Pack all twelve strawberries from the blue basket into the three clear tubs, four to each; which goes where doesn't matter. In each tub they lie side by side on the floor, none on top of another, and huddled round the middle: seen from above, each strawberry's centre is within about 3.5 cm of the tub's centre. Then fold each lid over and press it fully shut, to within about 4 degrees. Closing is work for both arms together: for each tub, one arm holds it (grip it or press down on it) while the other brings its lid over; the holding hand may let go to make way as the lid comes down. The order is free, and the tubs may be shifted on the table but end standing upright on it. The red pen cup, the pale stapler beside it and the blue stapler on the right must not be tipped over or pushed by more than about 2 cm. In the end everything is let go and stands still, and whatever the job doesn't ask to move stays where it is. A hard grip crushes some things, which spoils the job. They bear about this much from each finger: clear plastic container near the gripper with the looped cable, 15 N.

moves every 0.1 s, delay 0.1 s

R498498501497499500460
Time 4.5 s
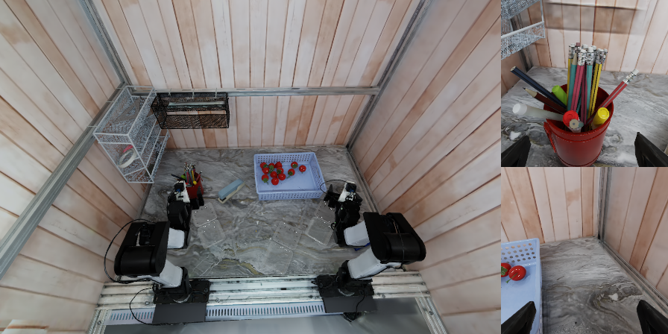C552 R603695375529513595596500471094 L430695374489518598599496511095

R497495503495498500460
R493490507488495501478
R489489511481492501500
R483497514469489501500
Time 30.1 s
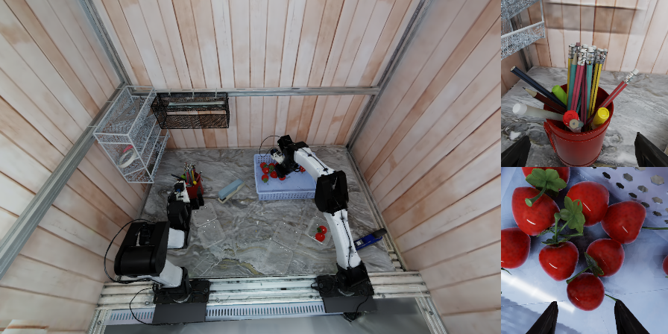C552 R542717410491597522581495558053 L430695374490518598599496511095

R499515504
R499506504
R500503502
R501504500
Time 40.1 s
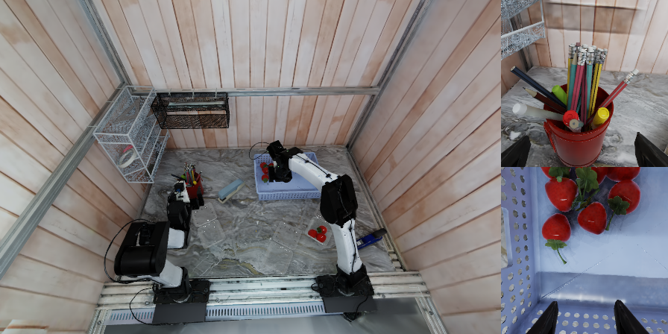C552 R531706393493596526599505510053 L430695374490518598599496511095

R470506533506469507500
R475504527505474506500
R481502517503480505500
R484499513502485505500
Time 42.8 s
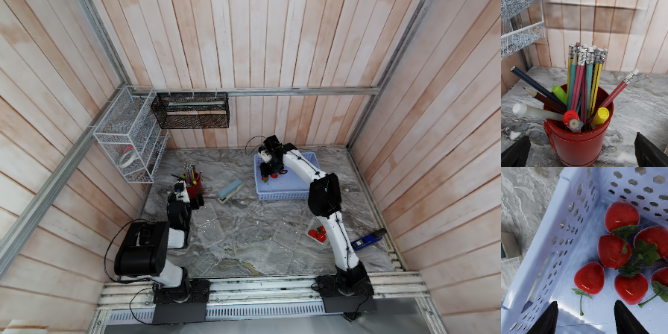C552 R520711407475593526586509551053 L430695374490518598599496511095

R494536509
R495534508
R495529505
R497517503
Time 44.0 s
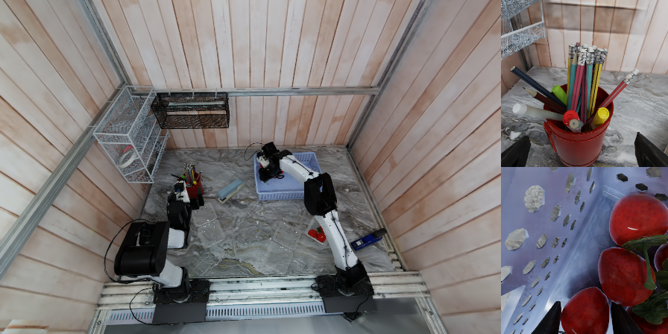C552 R518723410475593526586508551045 L430695374490518598599496511095

R499497501500501501493
R499497500500500501493
R500497500500500500493
R500497500500500500493
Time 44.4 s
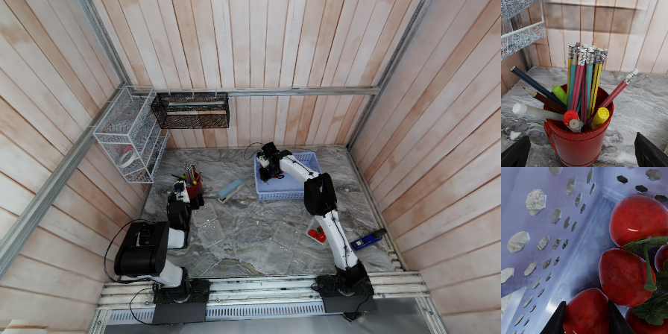C552 R518723410475593526586509551037 L430695374490518598599496511095

R500497500500500500493
R500497500500500500493
R500497500500500500495
R500497500501500500495
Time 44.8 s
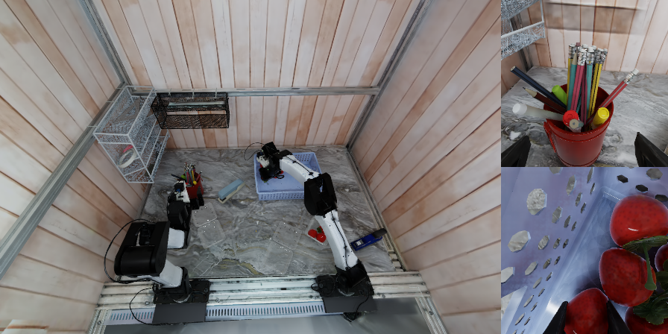C552 R518723410475593526586509551034 L430695374490518598599496511095

R501492500501500500507
R501486499
R504468497
R505450496
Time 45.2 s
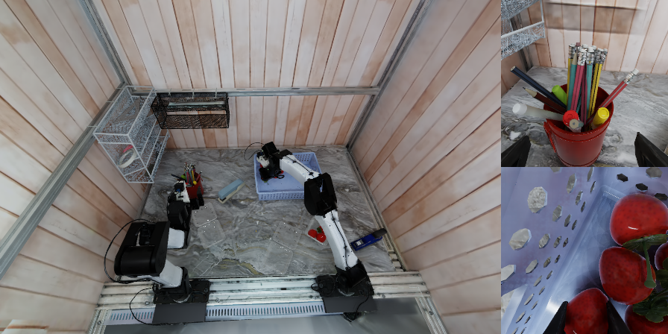C552 R518723409475594525586509551034 L430695374490518598599496511095

R513430487
R520417476502501500500
R535423457502502499500
R548439444501504498500
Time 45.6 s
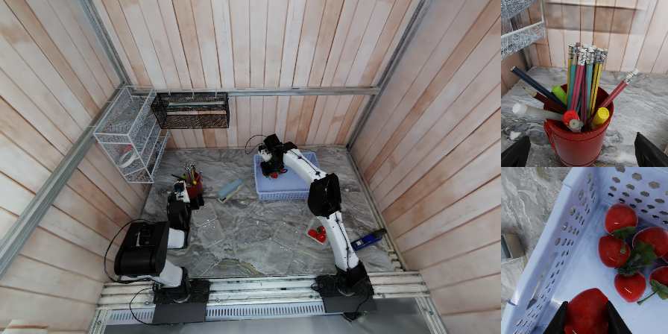C552 R520709407475593526586509551034 L430695374490518598599496511095

R557463435500505497500
R556473440502506497500
R554487443504506498500
R553496444505506498500
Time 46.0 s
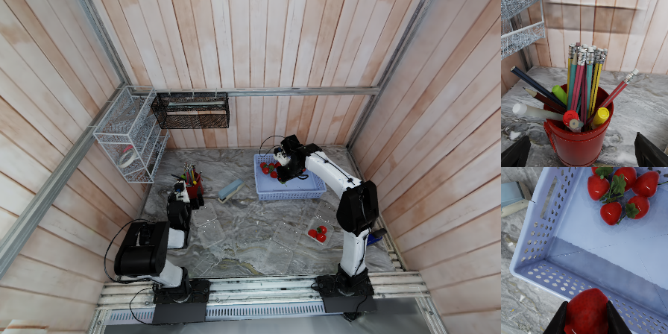C552 R538691383477594525588509547034 L430695374490518598599496511095

R553511445505506498500
R551521447505505498500
R548529451506505498500
R545531454506504497500
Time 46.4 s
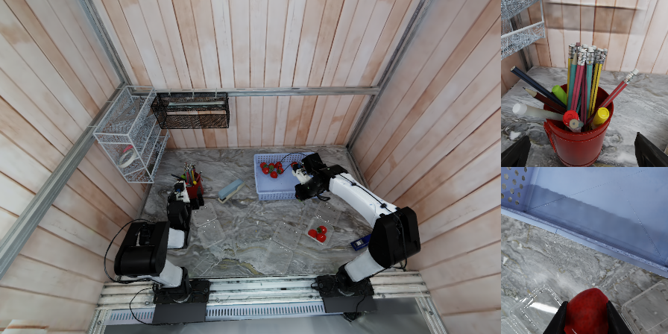C552 R556695362480595526591508540034 L430695374490518598599496511095

R539527462506502497500
R534524468506501497500
R528520475506500498500
R523518478505499498500
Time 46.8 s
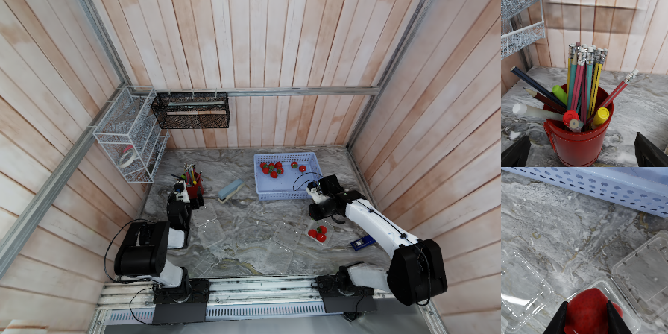C552 R568703348483594529593506535034 L430695374490518598599496511095

R516513485504498498500
R511509491503498498500
R506506496502497498500
R503505498502498499500
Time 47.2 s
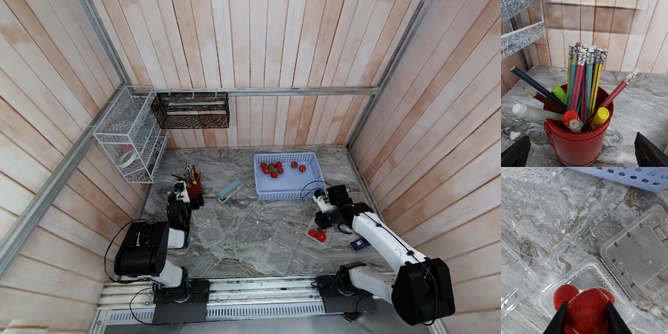C552 R574708342485594532594504533034 L430695374490518598599496511095

R502504498
R502504498
R502504498
R502504498
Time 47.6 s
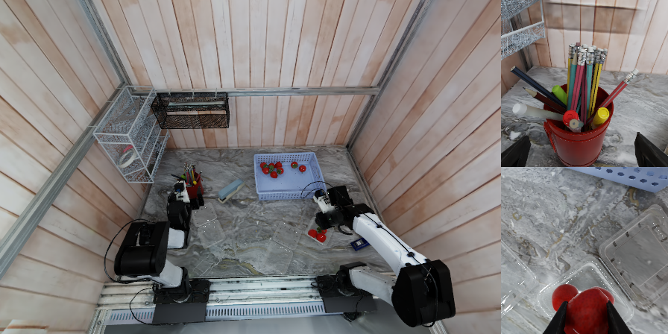C552 R574708342485593533594503534034 L430695374490518598599496511095

R501503499
hold
hold
hold
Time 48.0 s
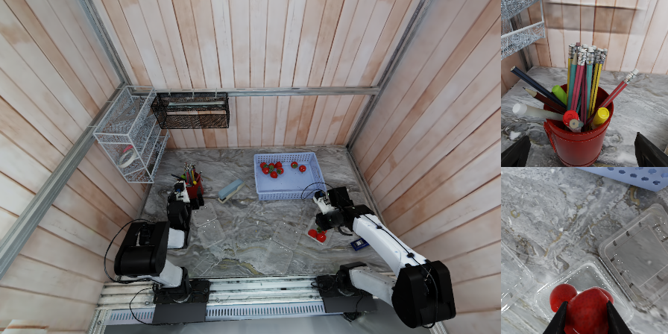C552 R575709342485593533594502535034 L430695374490518598599496511095

hold
hold
R500505500
R500511500
R499519501
